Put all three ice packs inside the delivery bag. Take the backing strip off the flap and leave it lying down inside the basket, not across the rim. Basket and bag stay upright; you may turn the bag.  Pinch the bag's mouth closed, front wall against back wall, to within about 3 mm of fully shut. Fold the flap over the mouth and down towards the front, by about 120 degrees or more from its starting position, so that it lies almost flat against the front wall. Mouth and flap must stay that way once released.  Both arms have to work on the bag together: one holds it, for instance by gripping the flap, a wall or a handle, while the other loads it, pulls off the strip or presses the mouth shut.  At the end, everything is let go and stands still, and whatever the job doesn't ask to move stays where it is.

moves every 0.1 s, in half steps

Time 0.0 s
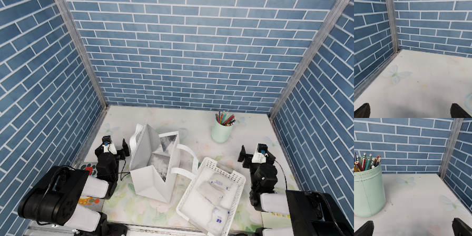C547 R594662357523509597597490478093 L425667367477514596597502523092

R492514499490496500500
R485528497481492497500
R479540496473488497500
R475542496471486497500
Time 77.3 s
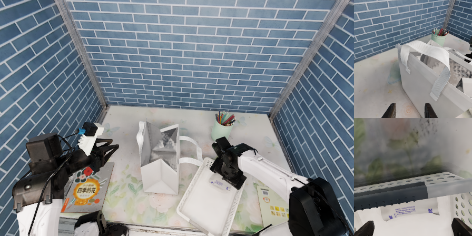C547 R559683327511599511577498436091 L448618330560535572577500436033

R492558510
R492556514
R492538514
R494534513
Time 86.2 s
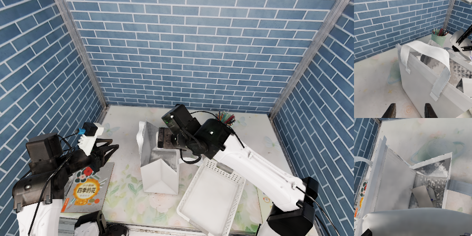C547 R494624341463574556593533518075 L448618330560535572577500436033

R474438515519496515500
R476436513519496515500
R480434512519498515500
R486432511519498515500
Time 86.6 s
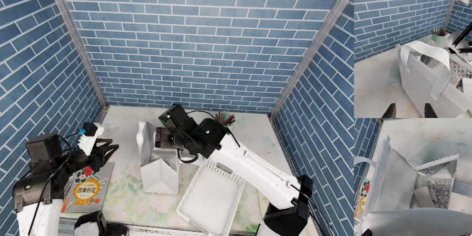C547 R492624341462574556593532520075 L448618330560535572577500436033

R490434510517500515500
R492436510517500515500
R492436510517500515500
R492438510517500515500
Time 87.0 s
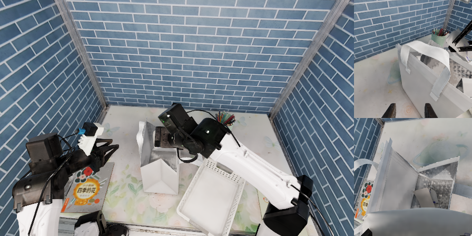C547 R492622342461572558592533520075 L448618330560535572577500436033

R493442507515500514500
R496456503510500510500
R500472500507500507500
R504486497
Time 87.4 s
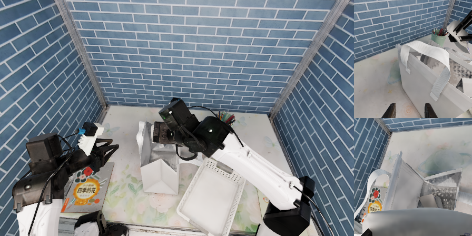C547 R490617343458567561591536522075 L448618330560535572577500436033

R505492495
R505496495
R505500495
R504508497
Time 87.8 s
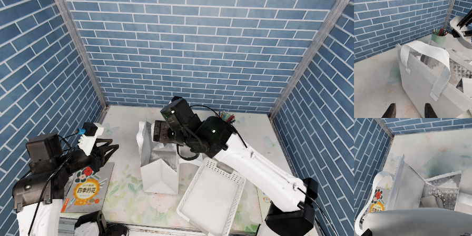C547 R491615343457565562590537523075 L448618330560535572577500436033

R502510498
R500510500
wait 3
R487518508495498497500
R475534517495496497500
